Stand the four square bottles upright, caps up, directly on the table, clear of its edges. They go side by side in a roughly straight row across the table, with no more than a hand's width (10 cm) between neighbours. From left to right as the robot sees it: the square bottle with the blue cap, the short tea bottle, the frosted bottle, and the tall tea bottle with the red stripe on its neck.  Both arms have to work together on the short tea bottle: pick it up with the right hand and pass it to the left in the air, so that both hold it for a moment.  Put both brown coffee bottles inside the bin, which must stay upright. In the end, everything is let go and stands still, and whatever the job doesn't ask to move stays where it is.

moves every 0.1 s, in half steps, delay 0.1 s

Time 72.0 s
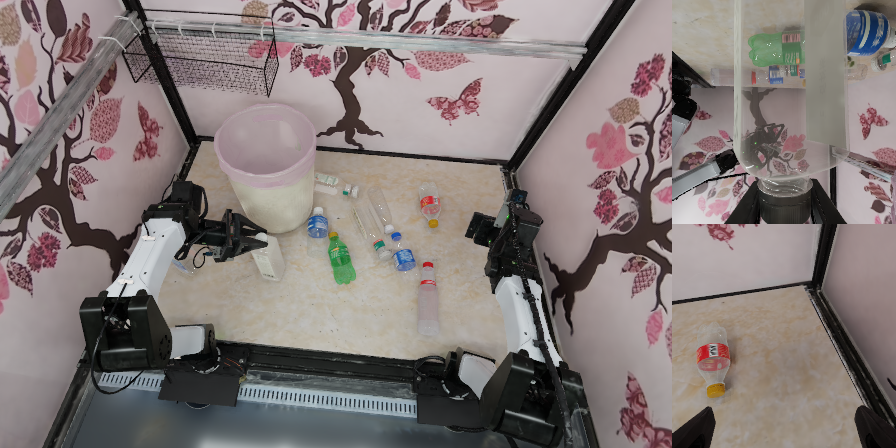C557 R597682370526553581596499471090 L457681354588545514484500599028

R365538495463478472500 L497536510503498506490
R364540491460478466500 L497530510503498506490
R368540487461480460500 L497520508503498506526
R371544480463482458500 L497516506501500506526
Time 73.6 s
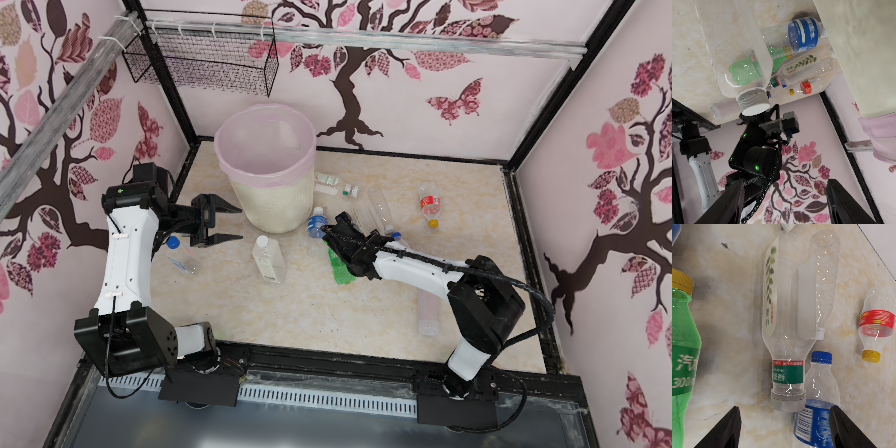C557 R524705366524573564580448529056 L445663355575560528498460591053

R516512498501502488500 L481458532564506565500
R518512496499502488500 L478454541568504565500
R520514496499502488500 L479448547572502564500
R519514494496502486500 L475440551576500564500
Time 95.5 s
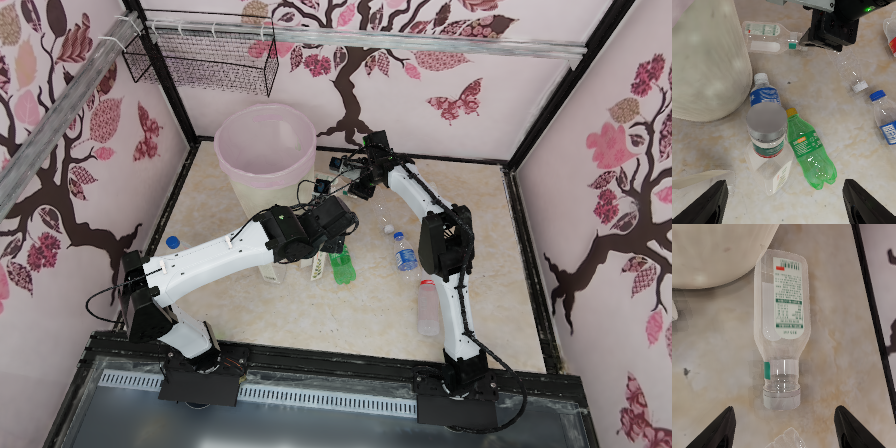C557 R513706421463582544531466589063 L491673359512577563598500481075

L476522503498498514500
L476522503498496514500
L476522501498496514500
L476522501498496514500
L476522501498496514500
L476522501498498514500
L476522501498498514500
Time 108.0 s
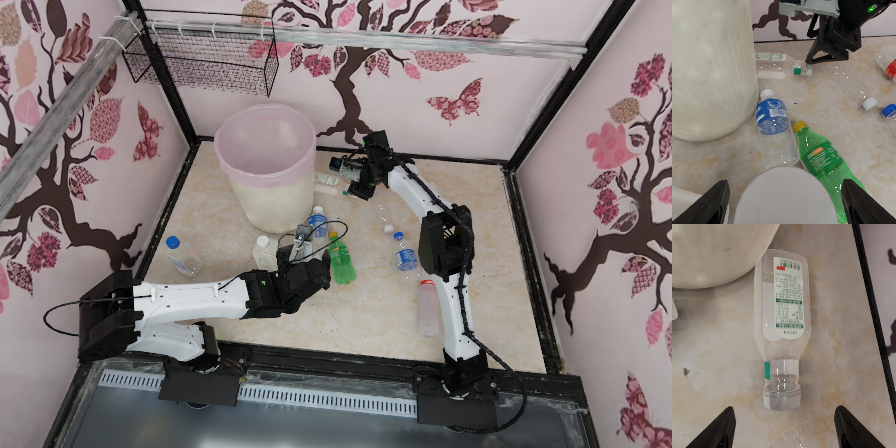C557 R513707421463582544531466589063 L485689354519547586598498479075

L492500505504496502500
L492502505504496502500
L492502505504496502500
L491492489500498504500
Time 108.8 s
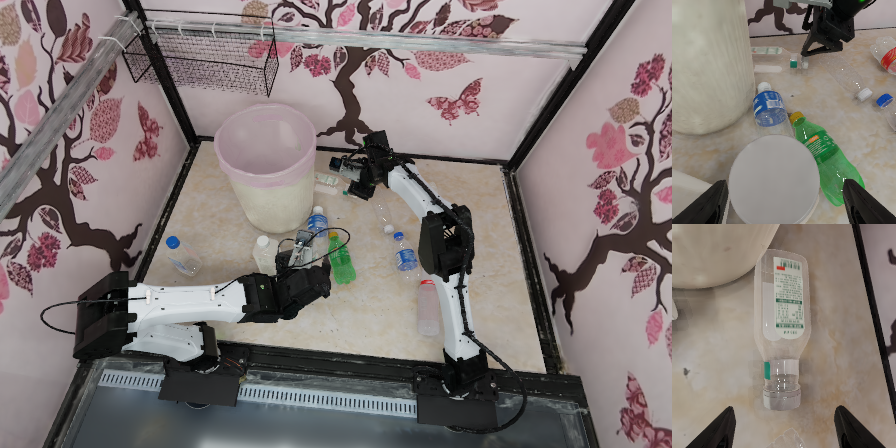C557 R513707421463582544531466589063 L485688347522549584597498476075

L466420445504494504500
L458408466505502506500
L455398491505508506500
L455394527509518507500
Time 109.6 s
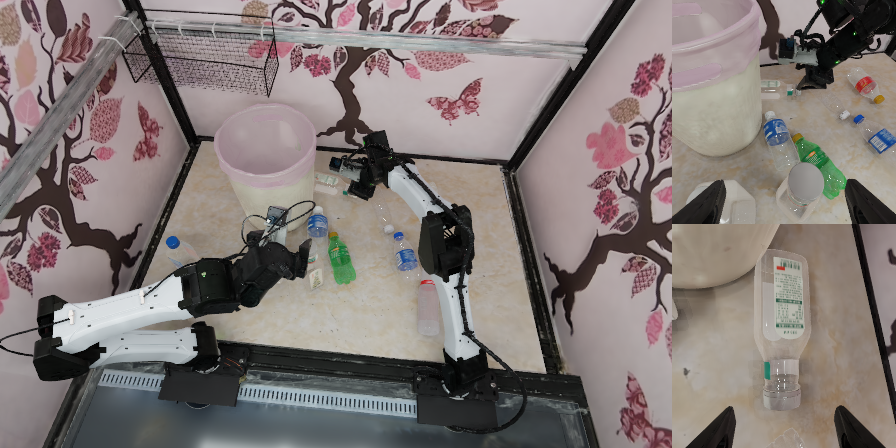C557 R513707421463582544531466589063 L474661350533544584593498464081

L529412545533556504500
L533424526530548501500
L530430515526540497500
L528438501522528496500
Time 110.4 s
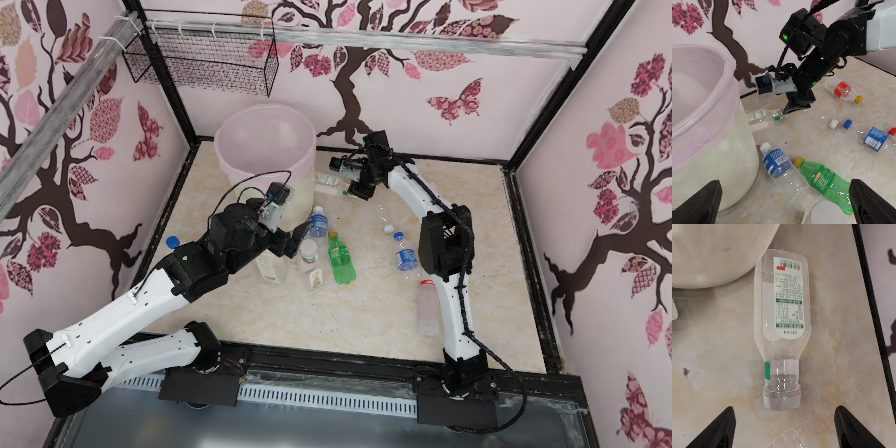C557 R513707421463582544531466589063 L476655357551538577581508442084

L504452504513502490500
L504452504513502489500
L504452504511502489500
L504454504511502489500
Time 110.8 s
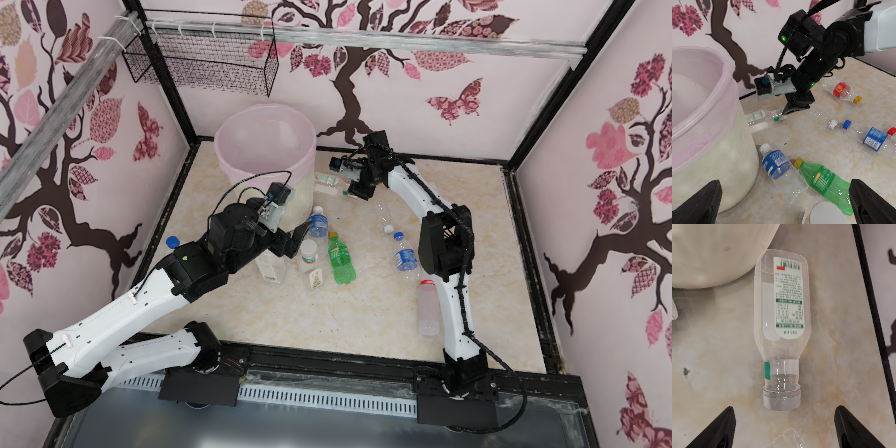C557 R513707421463582544531466589063 L477654357552538577581509442084

L504454504511502491500
L502454504511500491500
L503454506511500491500
L502454504511500491500
L504454504511502491500
L504454504511502491500
L504456504511502491500
L502454504511502491500
L503454506511500491500
L502454504511500491500
L503454506511500491500
L502456504511502491500
L504456504511502491500
L502456504511500491500
L503456506511500491500
L503456506511500491500
R501520510 L504456504511502489500
R502542518502500502500 L504456504511502489500
R499564528 L502456504511500491500
R497574530 L503456506511500491500
R497572527 L503456506511500491500
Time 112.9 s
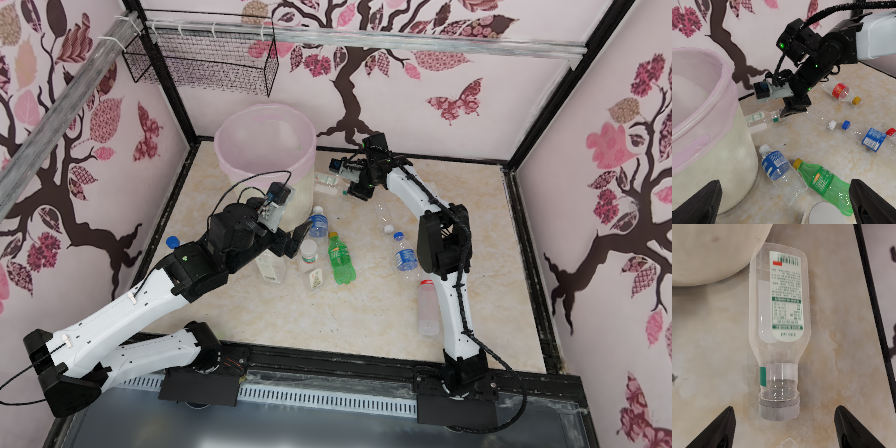C557 R513713424463582545531466589063 L477654357552538577580509441084

R492556523 L502456504511502491500
R491532523504498504500 L502456504511502491500
R491516525506498503500 L502456504511500491500
R491506523508498503500 L503456506511500491500
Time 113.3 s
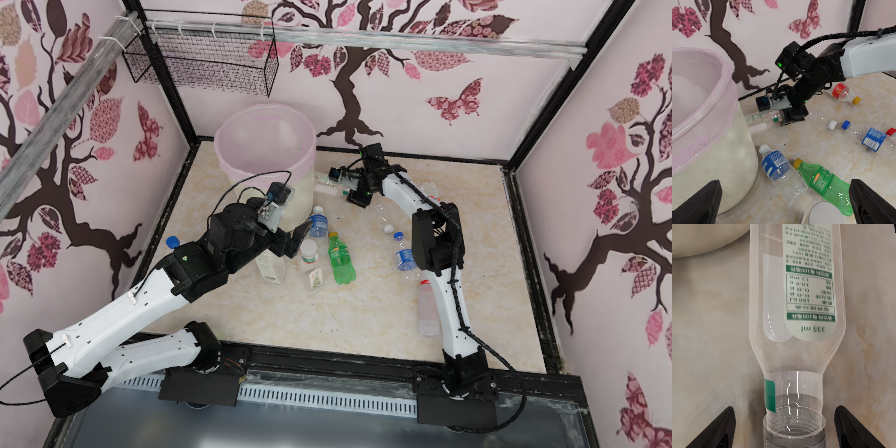C557 R513723425464583542531468589063 L477654357552538577580509441084

R490504521508498503500 L502456504511500491500
R492506519506498503500 L502456504511500491500
R492512517 L502456504511502491500
R492512515 L502456504511502489500
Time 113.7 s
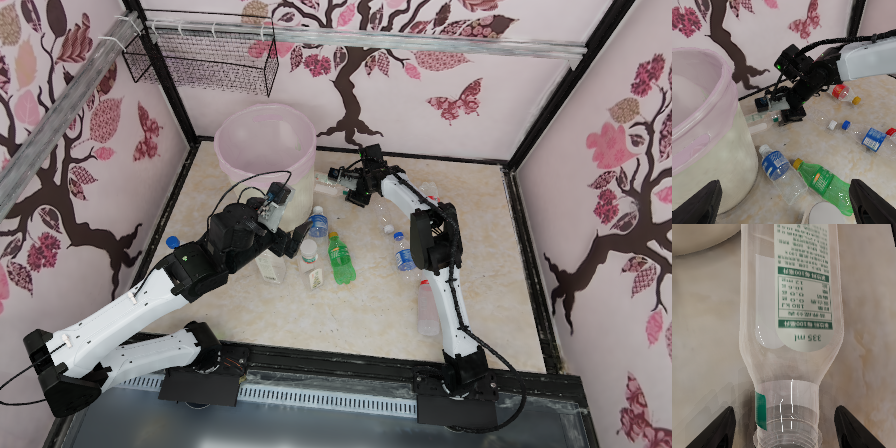C557 R512725427463582544530466589063 L477654357552538577580509441084

R493506511502500504484 L504456504511502491500
R495498511502500504484 L502456504511500491500
R495494509504498504485 L502456504511500491500
R495494509504498504494 L503456506511500491500
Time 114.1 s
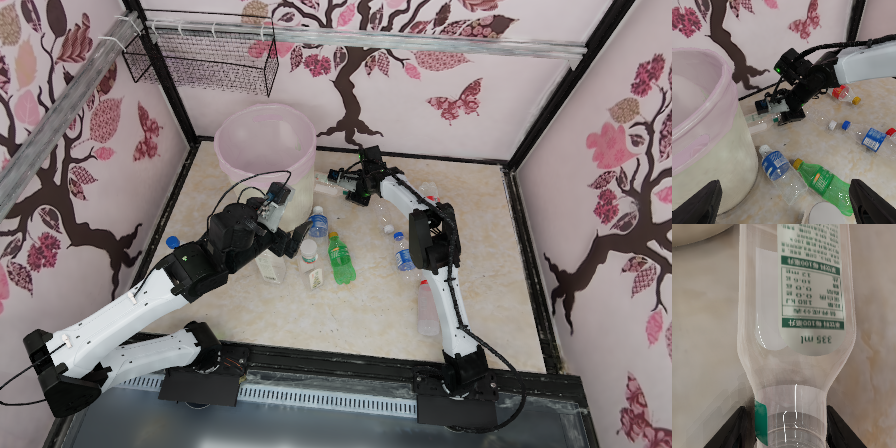C557 R512726427463582544530466589045 L477654357552538577580509441084

R497496506502498502494 L502456504511500491500
R496498504 L504456504511502491500
R496498502500498502495 L504456504511502491500
R498498502 L504456504511502491500
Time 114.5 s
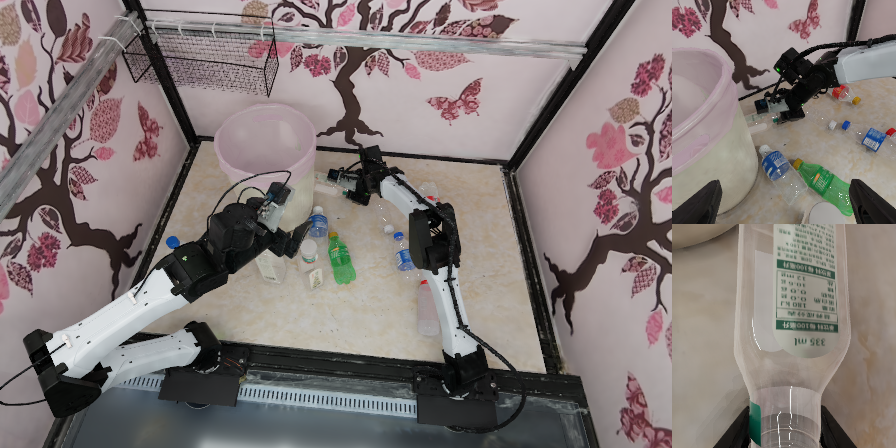C557 R512726427463582544530466589039 L477654357552538577580509441084

R498498502500500502461 L502456504511500491500
R498496502500500502462 L502456504511500491500
R498498502500500502463 L502460504509500491500
L502466504509500491500
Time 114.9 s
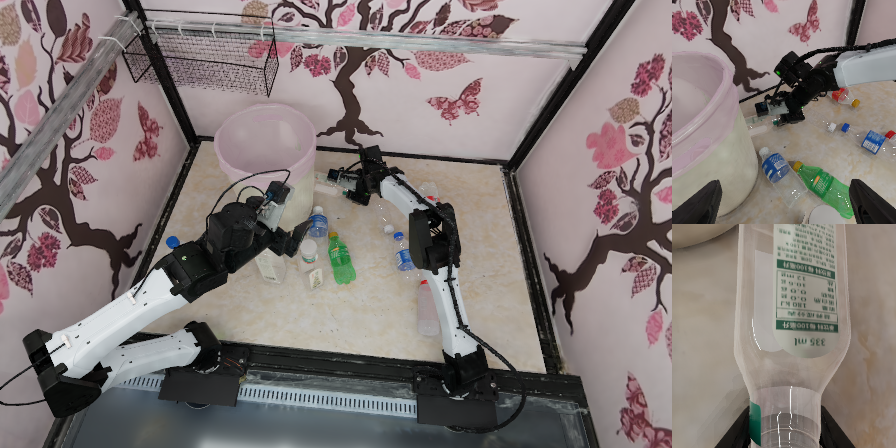C557 R512726427463582544530466589039 L477653357552536577580508441084

L502468504507500493500
L502468504507500493500
L502470502507500493500
L502470502507500493500
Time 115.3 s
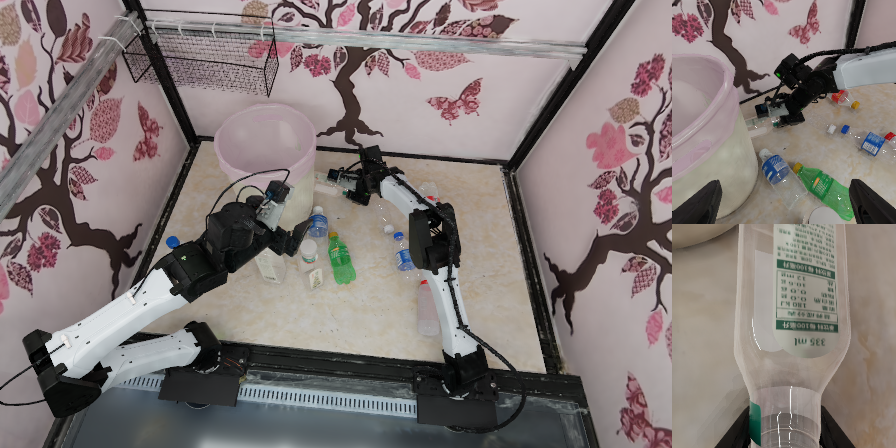C557 R512726427463582544530466589039 L477652357553536577581508441084

L502472502507500493500
L502472502507500493500
L500472504507500493500
L500472504507500493500
L502472502507502493500
L502472502507500493500
L500472502507500493500
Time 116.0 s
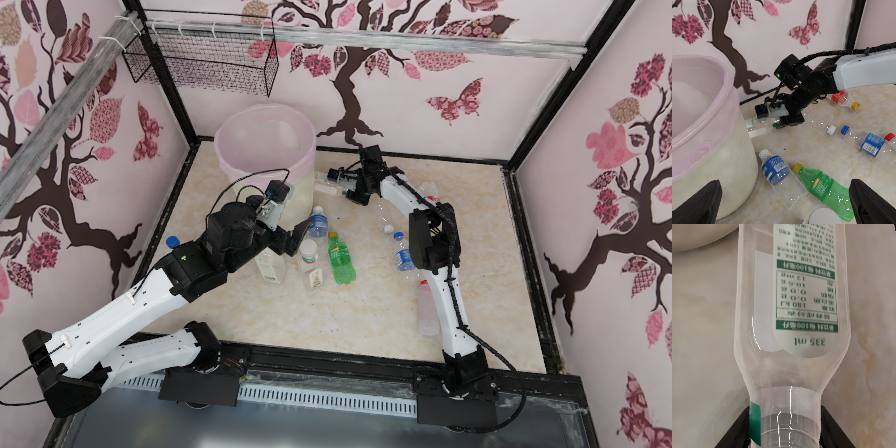C557 R512726427463582544530466589039 L477652357553535577580508441084

L500472502508500495500
L500472502507500493500
L500474502505500493500
L500474502505500493500
L500472502507500493500
L500474502508500495500
L500474504508500495500
L500474502505500493500
L500474502505500493500
L500474502505500493500
L500474502508500495500
L500474504508500495500
R506484501 L503472506514506496500
R515468504 L505470509522514498500
R531436507 L508470515538526500500
R545412507 L512478515549536505500
R561378501496500500490 L517484512559544509500
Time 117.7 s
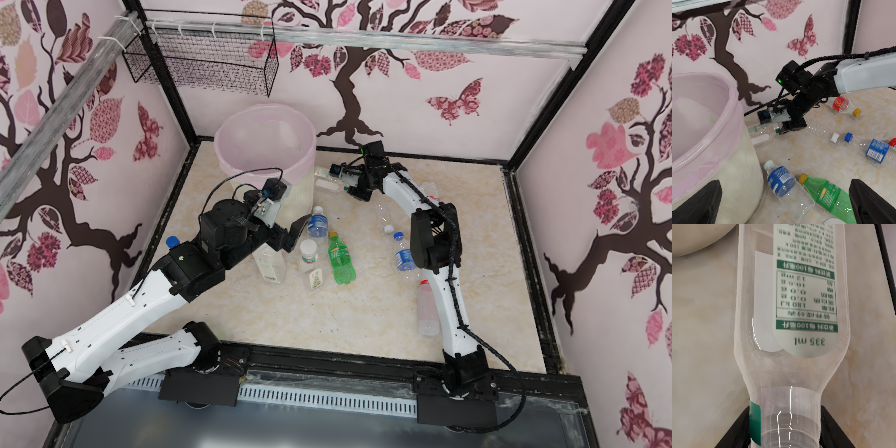C557 R515719430462580546532465588039 L476651360557527577576516438084

R568352492494502501490 L527474507568550511500
R554348464485514508490 L528466501574554510500
R537360437475526515490 L528460495580556509500
R511400404460540523490 L527464489580558511500
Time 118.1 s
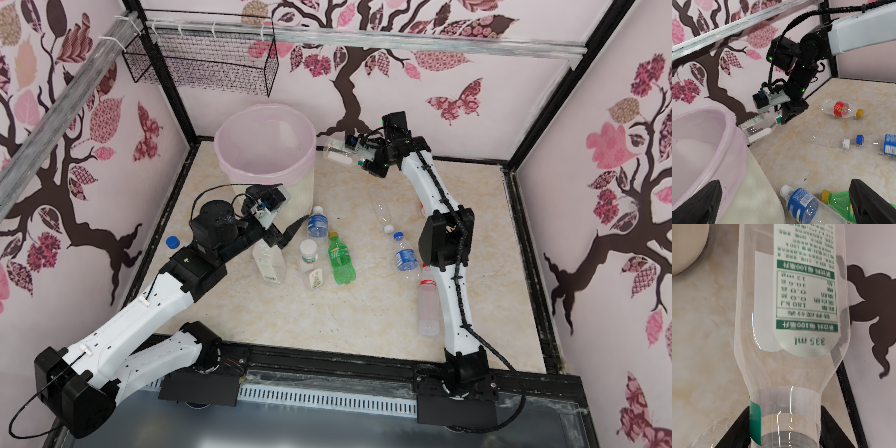C557 R526695434463578551541464584039 L476652363571512569561538431084

R494398390457550531490 L524470483582558513500
R479382388462556536490 L521472475582556513500
R472376390466560540490 L517476472582556513500
R468390393466560540490 L515480468578552511500
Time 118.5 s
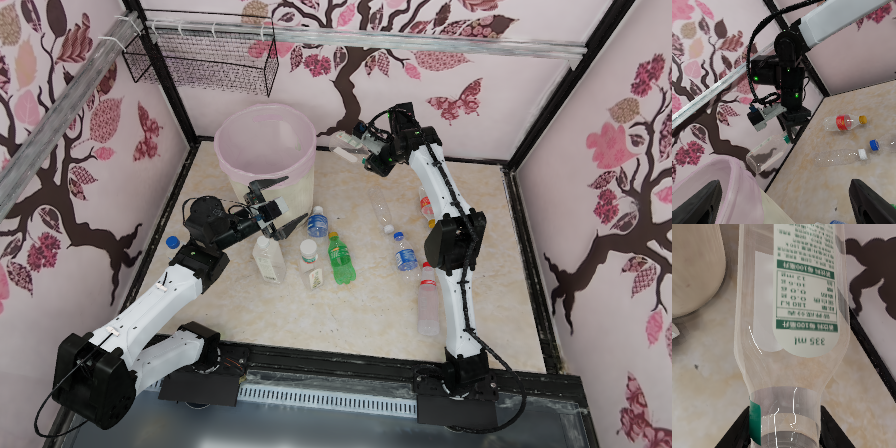C557 R524682421462581545565489575039 L478651365585497552542564436084

R472412392462562542490 L513486468574548512500
R474426390458560543490 L519488468561540509500
R475430388459560545490 L521492472551532508500
R471422386461558547490 L526492479535522506500
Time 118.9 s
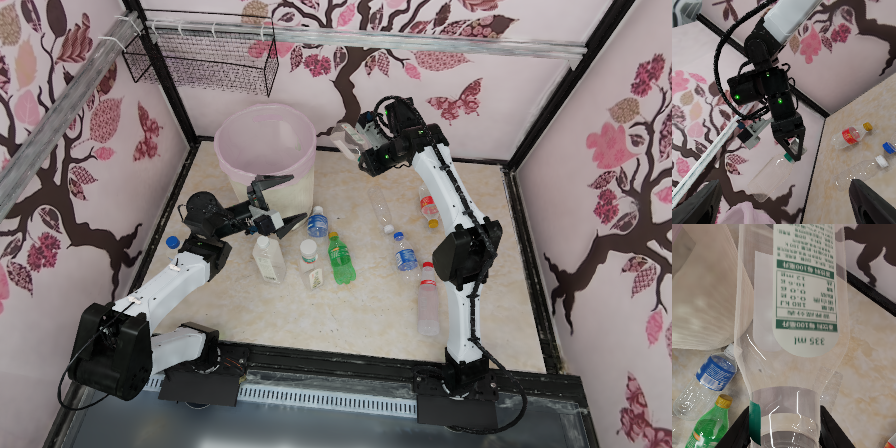C557 R520672407458581542584516553039 L480650362594489532527582450084

R467420381461556549490 L527490489523512504500
R462418379459554549490 L520488496512506501500
R460422376457554549490 L514486498508504499500
R458428374455552549490 L504490504
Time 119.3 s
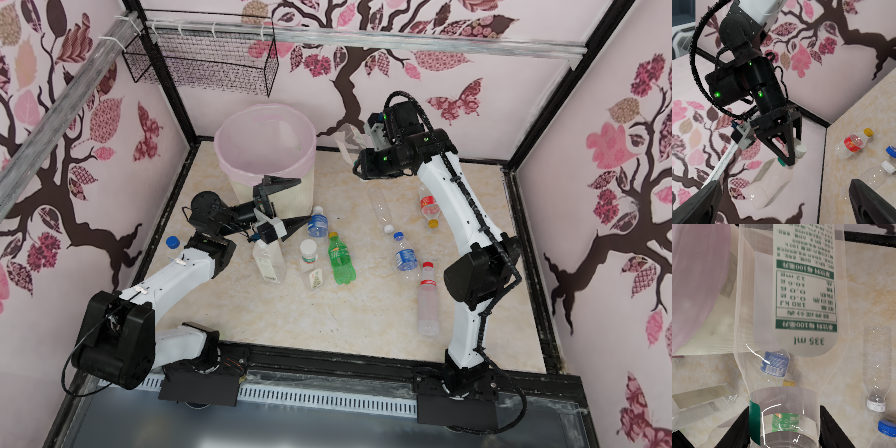C557 R514661391451577540587543524039 L482650361596488526523587456084

R457436368453550549490 L504494504
R455436366451546552490 L504494504
R455434368451546552490 L504494504
R459436382455542547490 L504496504
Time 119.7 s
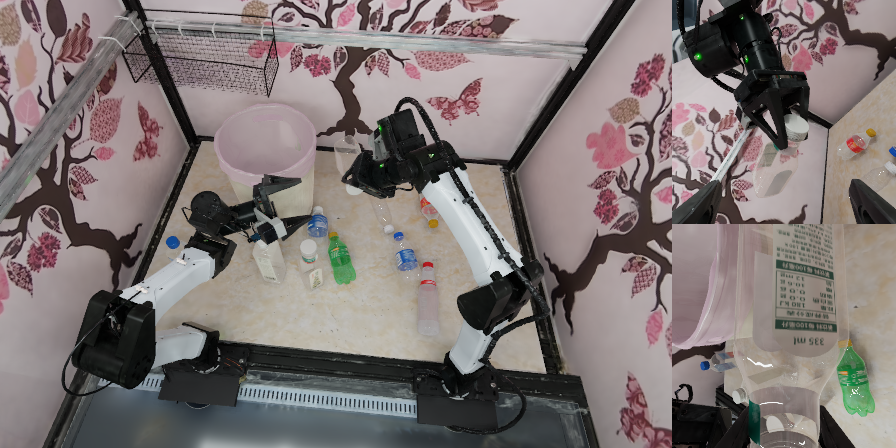C557 R506652372441573535576565491039 L482650361596487526523587457084

R464442393459538545490 L504496504
R473454417466530536490 L504496504
R481466434471524529490 L504496504
R487472457482518520490 L504496504
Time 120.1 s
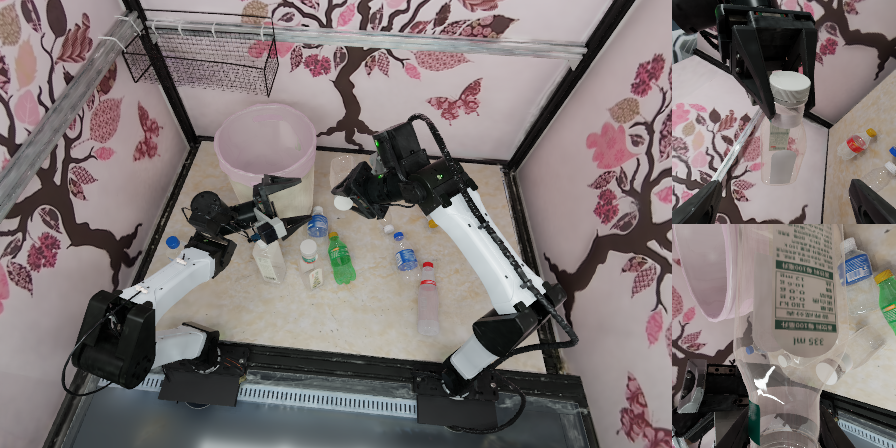C557 R501645358433568531559573466039 L483650361596487526523587457084

R493482471489512513490 L502496504
R498486480497506508490 L502496502
R500486484503502506490
R502486484506500503490
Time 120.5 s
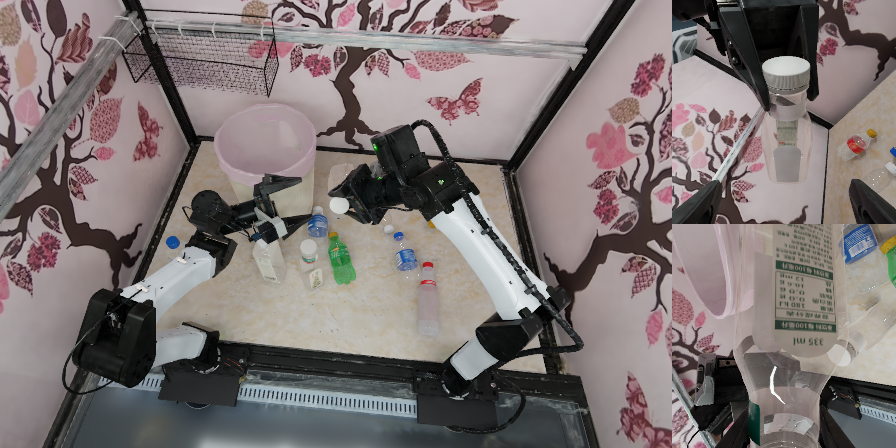C557 R499644356432567530553573458039 L483649361596487526523587457084

R502484484508498503490
R502484486508498503490
R502486486508498503490
R502486486508498503490
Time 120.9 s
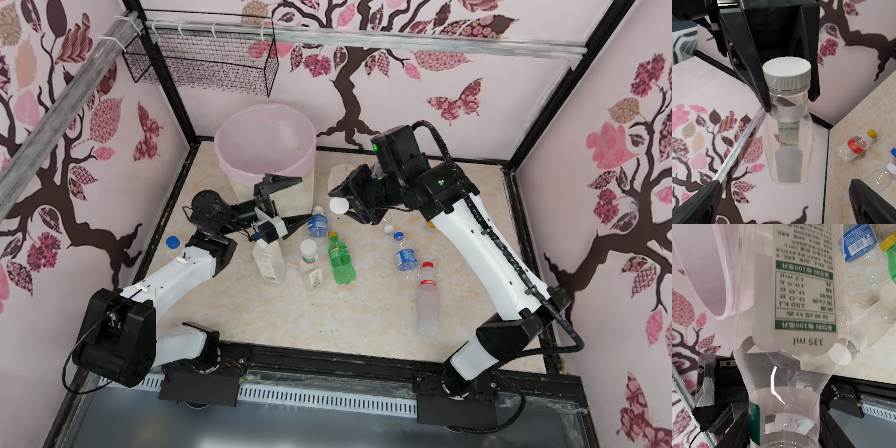C557 R499644356432567530553573457039 L483649361596487525523587457084

R502486486508498503490
R502484486508498503490
R502484486510496501490
R502484486510496501490
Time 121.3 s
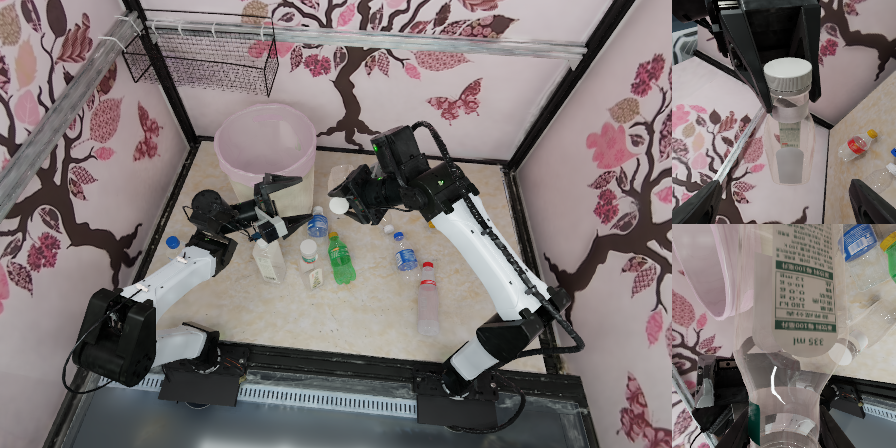C557 R499644356432567530552573456039 L483649361596487525523587457084

R502484486510496501490
R502484486510496501490
R502484486510496501490
R502484486510496501490
R503486488508498501490
R503492494508498501490
hold
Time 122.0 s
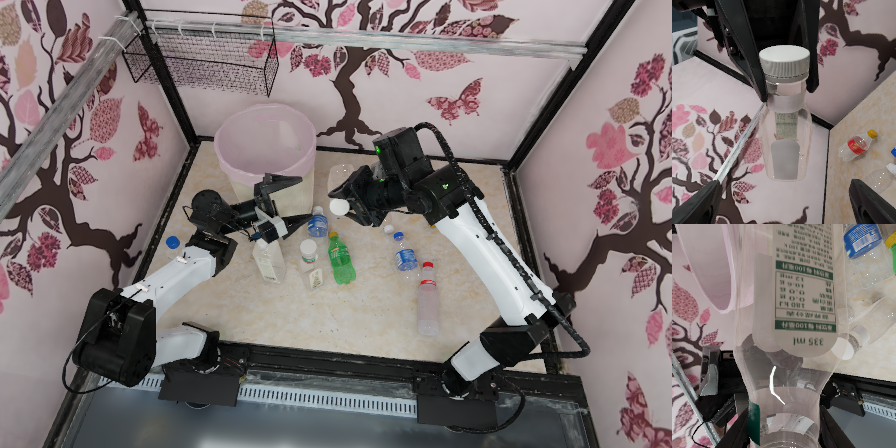C557 R499641354430565531552575459039 L483649361596487525523587457084

R500506504
R501506506
R501504506
R501504506
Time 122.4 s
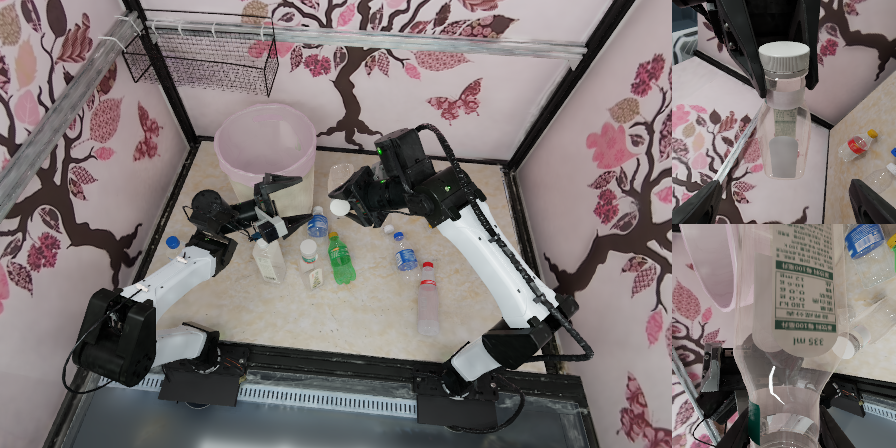C557 R499642354430564531552576460039 L483649361596487526523587457084

R501504506
R501504506
R501504506
R500504504 L517498506498498502500
R500504504 L534494512498496504500
R500504504 L556492518496494504500
R500504502 L563498523497490506500
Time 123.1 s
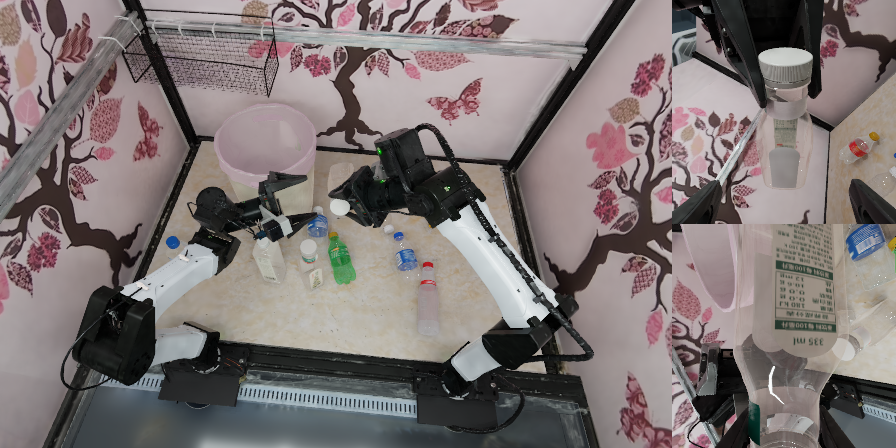C557 R499642354430564532552576461039 L488647362596487525523588458084

R500504502 L551506525495490507500
R500504502 L539508526496490504500
L531506525496492502500
L528504519498494502500
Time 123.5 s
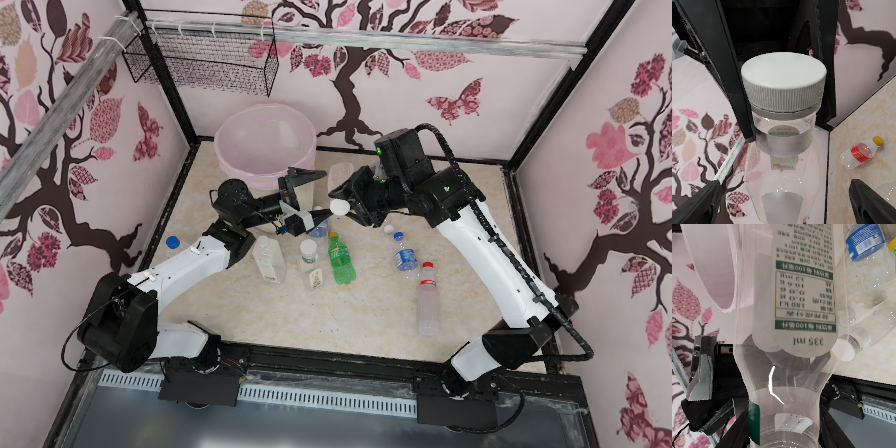C557 R499642354431564532552576461039 L497647365596490528522587456084

L528500513
L521496510
L517496508
L515496506
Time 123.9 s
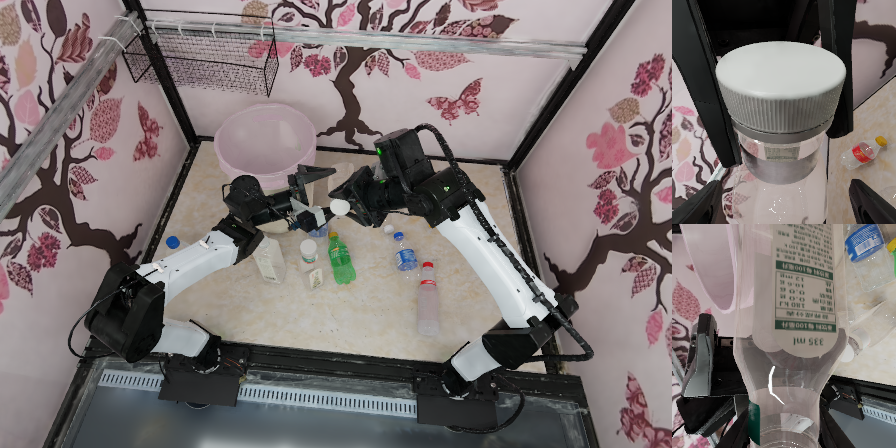C557 R500642355431565532552576461039 L501647366595491529521587456084

L513498505
L513496505
L515498504
L510496503
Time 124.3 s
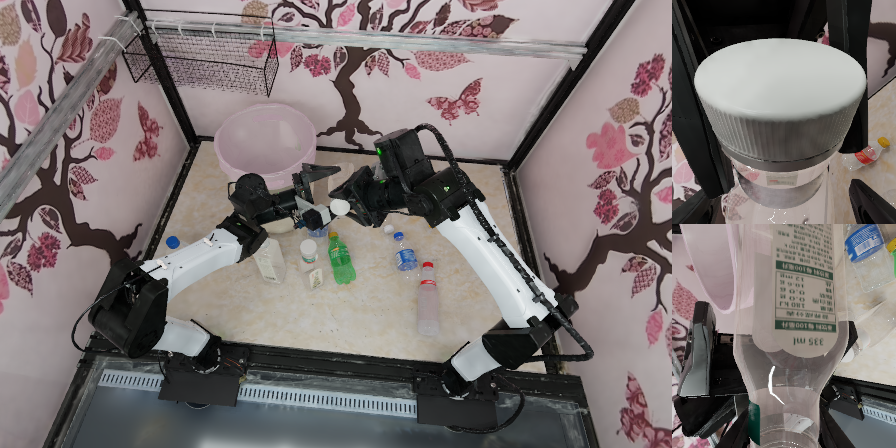C557 R500642355431565532552576461039 L503647367595491529522587456084

L506498501502500498460
L500498500502500498460
L500496500502500498460
L500498498500502500460
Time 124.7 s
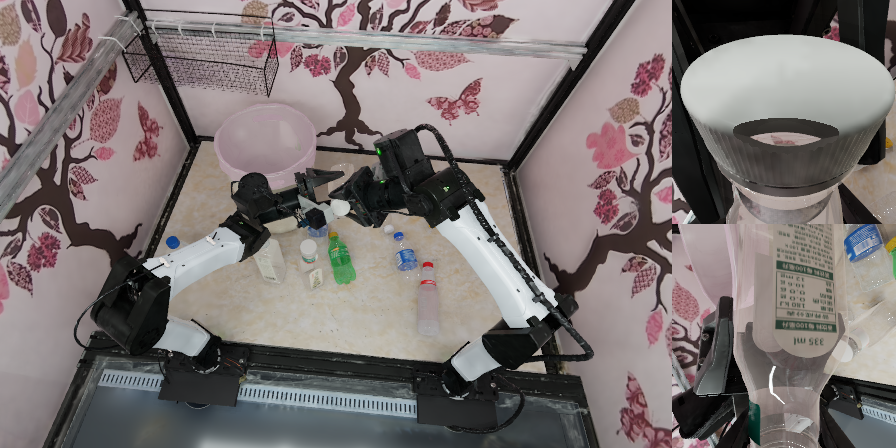C557 R500642354431565532553575461039 L504647368595491530522587457056

L500498498500502500460
L500498498500502500460
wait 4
R500498500500500500524
R500498500500500500524
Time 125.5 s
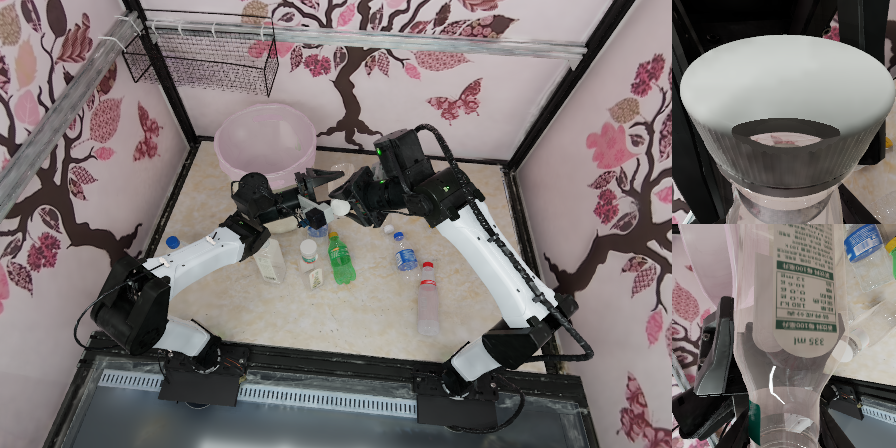C557 R500642354431565532553575461040 L504647368595491530522587457056

R500498500500500500522
hold
hold
hold
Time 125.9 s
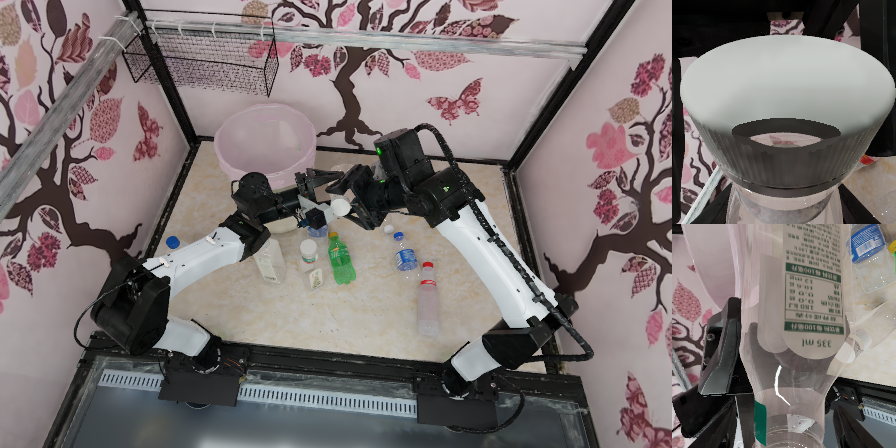C557 R499642355431564533552576461061 L504647367595491529521587456056

R516492500
R530484501
R553468502
R571462504
R588484496498500486500
R597516485501498474500
